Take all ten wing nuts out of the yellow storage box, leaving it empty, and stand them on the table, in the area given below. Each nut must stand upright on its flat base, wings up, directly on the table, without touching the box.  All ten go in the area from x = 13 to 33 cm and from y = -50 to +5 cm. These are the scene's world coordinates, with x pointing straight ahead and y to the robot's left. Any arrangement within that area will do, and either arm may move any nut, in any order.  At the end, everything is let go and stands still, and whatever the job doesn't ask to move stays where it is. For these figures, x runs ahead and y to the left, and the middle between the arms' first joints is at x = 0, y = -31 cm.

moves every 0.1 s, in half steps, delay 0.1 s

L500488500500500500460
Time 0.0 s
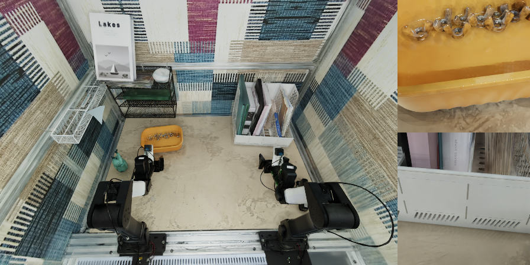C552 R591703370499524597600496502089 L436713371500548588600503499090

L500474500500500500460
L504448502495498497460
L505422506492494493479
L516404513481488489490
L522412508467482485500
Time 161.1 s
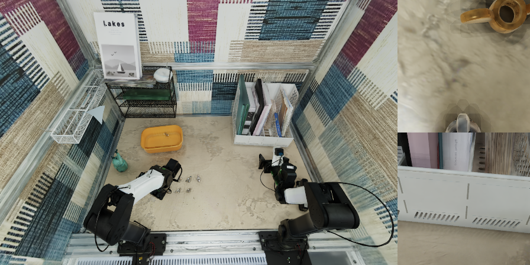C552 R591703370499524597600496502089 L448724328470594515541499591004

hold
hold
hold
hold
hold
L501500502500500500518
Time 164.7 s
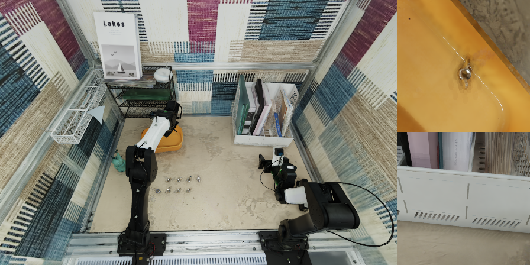C552 R591703370499524597600496502089 L451698407476586544556475579021

L501538558506508498500
L503536552505508496500
L505528545506506495500
L505528537506506495500
L506528533505506496500
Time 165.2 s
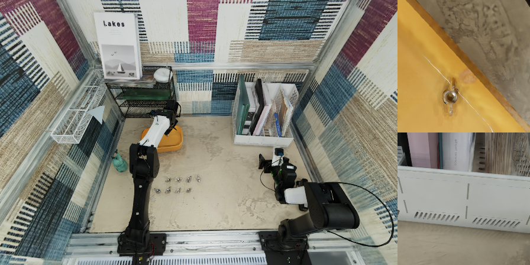C552 R591703370499524597600496502089 L450703413475586545557475578021

L508532532503506495500
L507538531502504496500
L505538529502504496500
L505532529503504495500
L505524529503504495500
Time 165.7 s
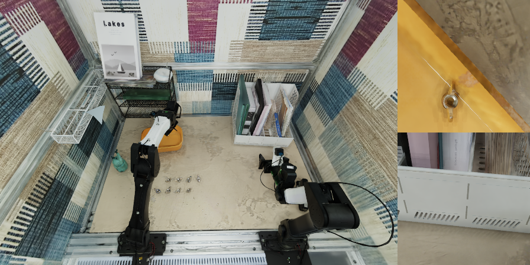C552 R591703370499524597600496502089 L450706414475586544558477578021

L505518529506504495500
L507518528506504495500
L508518522503504495500
L508520522503504495500
L508520522503504495500
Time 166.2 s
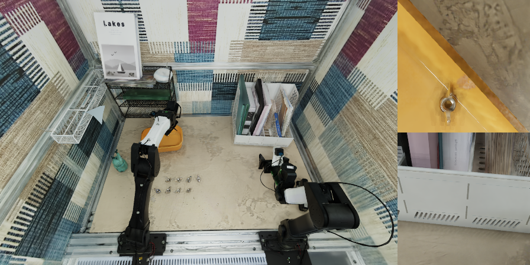C552 R591703370499524597600496502089 L450707415476586544558476578021

L505518519505504496500
L504510515
L503500510
hold
hold
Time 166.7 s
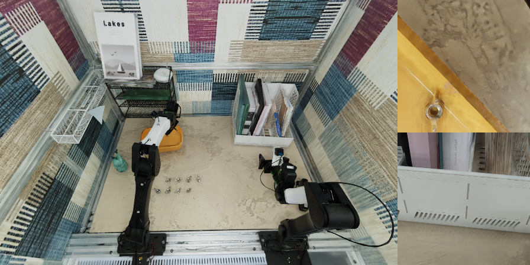C552 R591703370499524597600496502089 L450709418478586547558473577021

L500504497
L499504496
L499504496
L499504496
L499504496
L499504496
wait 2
L500494500
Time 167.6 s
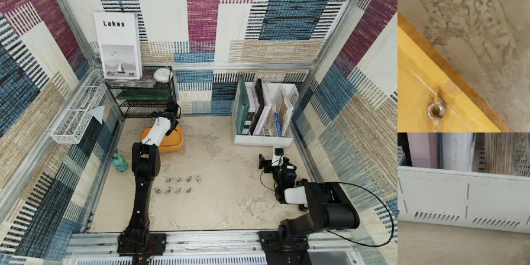C552 R591703370499524597600496502089 L450710418478586546559474577021

L500494500
L500494500
L500494500
L500494500
L500494500
L497500500498504501500
L494506499498506501500
L492510499497510503500
L492508499498508501500
L496504501500506500500
L498502504
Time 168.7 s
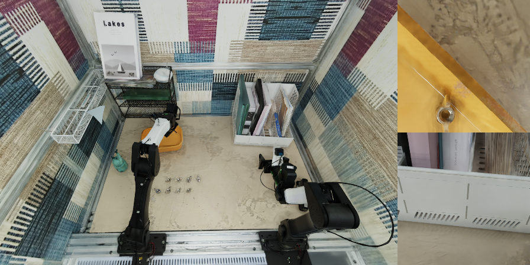C552 R591703370499524597600496502089 L449713417478587544561477575021

L503500503500502497500
L503500503
L501504504499502498500
L501506504
L501512504
L500518503496500498500
L500520503
L501524502
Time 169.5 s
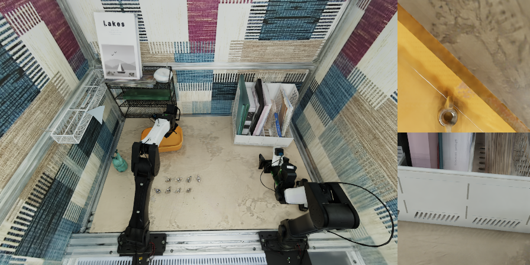C552 R591703370499524597600496502089 L449714416478587544562478575021

L500526500494500499500
L500524500
L500530500
L500532500494500499500
L500530500494500499500
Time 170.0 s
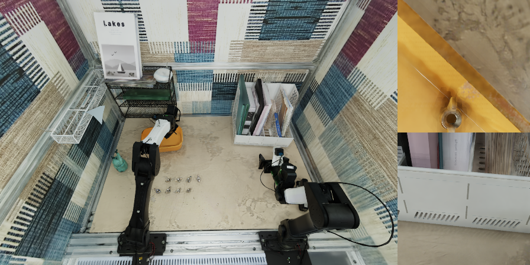C552 R591703370499524597600496502089 L449716416478588543562479575021

L499534498492500499500
L499534498492500499500
L500528500
L500524500
L499522498
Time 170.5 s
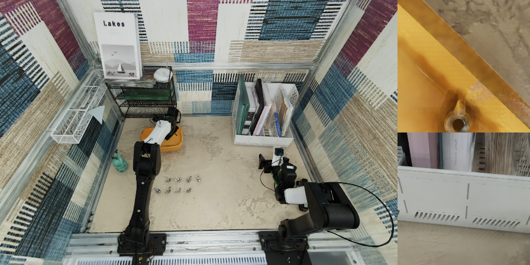C552 R591703370499524597600496502089 L449721416478589540563482576021

L499522498496500498500
L499522498
L499520498
L499520498
L499520498
L499518498
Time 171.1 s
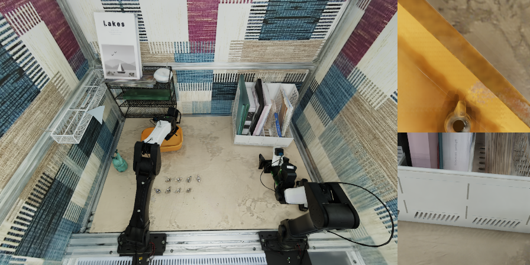C552 R591703370499524597600496502089 L449722416478589540563482576021

L499516498
L500506500
hold
L501494502
L501494502
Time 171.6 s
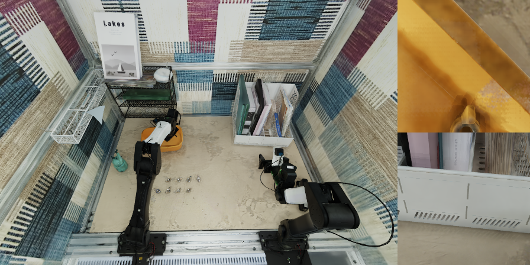C552 R591703370499524597600496502089 L449724415478590538562483576021

L501496502
L501494502
hold
hold
hold
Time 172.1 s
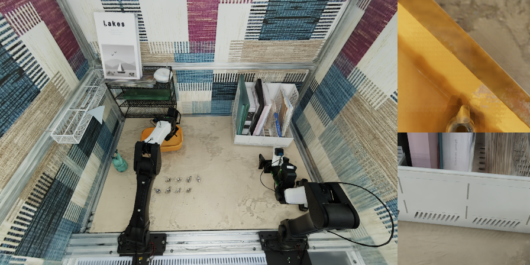C552 R591703370499524597600496502089 L449724416478590539562482576021

hold
hold
L500502500500500500479
L500502500500500500479
L500502500500500500493
hold
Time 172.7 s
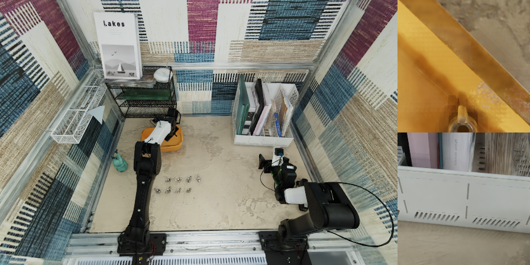C552 R591703370499524597600496502089 L449723416478590538562482576003

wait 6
L500488500503500500497
L501474502506500501497
L501446502510500500497
L502416499514502499497
L501376492523510502497
L503336487528520506497
L503346497528518506497
L501346489529524504497
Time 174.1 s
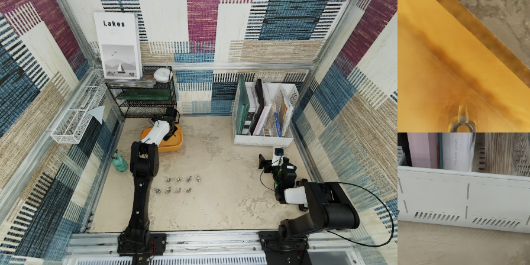C552 R591703370499524597600496502089 L448715412479588542566481573003

L499366464523530507497
L497392436515534509497
L500394433515536509497
L500408456518530506497
L499424454518530506497
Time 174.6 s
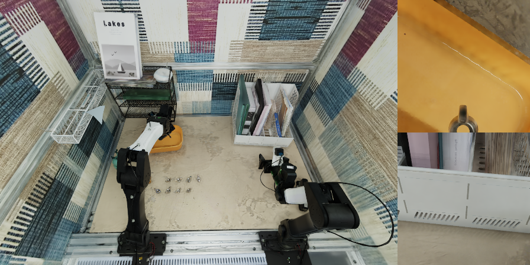C552 R591703370499524597600496502089 L448698401484585550578480559003

L496440444515532506497
L497450451512526506497
L497446448515526506497
L500446446518530506497
L500456449515526506497
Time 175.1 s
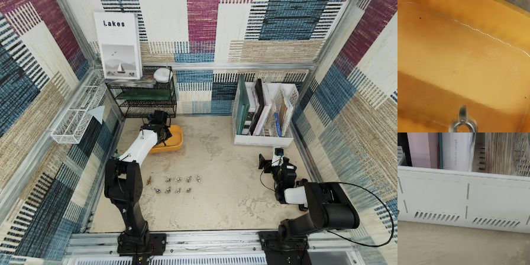C552 R591703370499524597600496502089 L447695389489584552587483546003

L498460447516528507497
L500464446519528508497
L498472447516526507497
L499474444516526507497
L500476449519528508497
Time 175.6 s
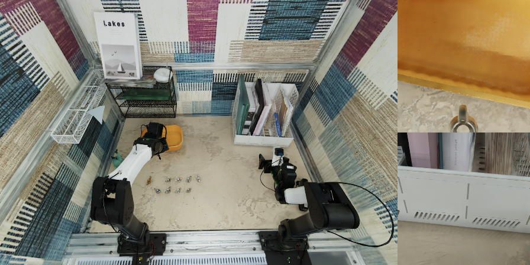C552 R591703370499524597600496502089 L446696374493584554594487531003

L500484449516526507497
L501492448513528507497
L502498452516530507497
L502504449513528507497
L502512449512530508497
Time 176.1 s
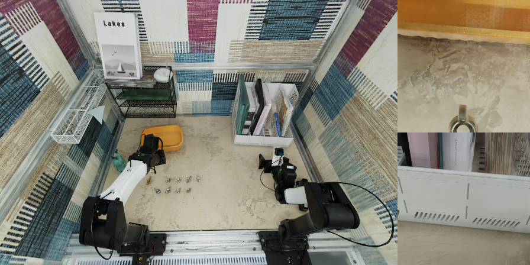C552 R591703370499524597600496502089 L445701359498584554598492516003

L505516455512530508497
L503524453510530510497
L505532455506526508497
L504534463505522506497
L504530473505520503497
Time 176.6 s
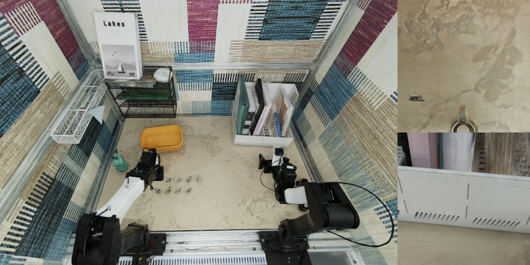C552 R591703370499524597600496502089 L444712346501586551600499500003

L503526482501514502497
L504516492503510500497
L506510498503506497497
L505514496502504499497
L503510497
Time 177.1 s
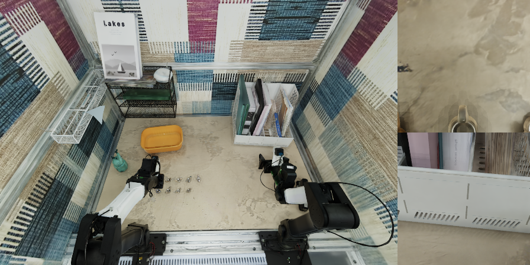C552 R591703370499524597600496502089 L444720340502589546600500494003

L503508500502502499497
L504506505502502499497
L503508503500502497497
L504508502499502498497
L504506502
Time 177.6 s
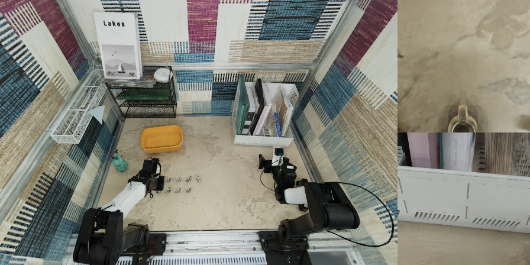C552 R591703370499524597600496502089 L444723338502591541600501494003

L503504503502502499497
L504500505
L502496506
L503496503
L503496503
